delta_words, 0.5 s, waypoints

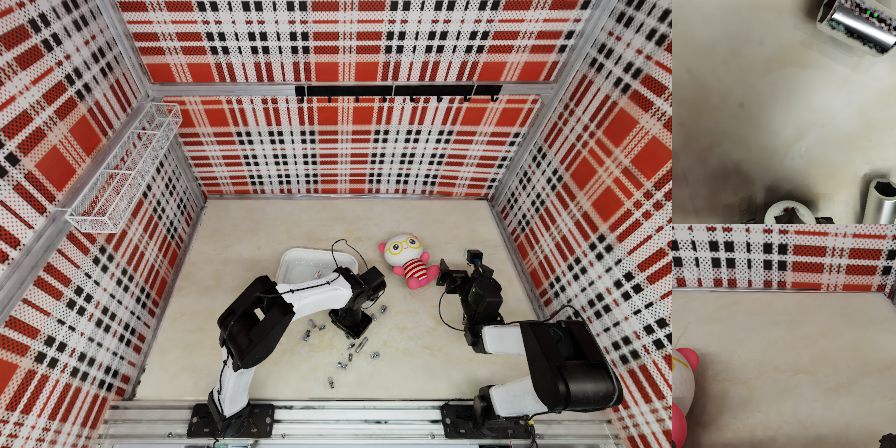R 358 770 492, 7 22 97, 100 -4 -6, 87. L 42 866 328, 6 100 -7, 76 -9 -65, 23. Camera 886, 0 77 64, 100 0 0

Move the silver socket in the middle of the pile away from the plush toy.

R right 0 L left 11 up 34 away 2 ccw 2 close 23
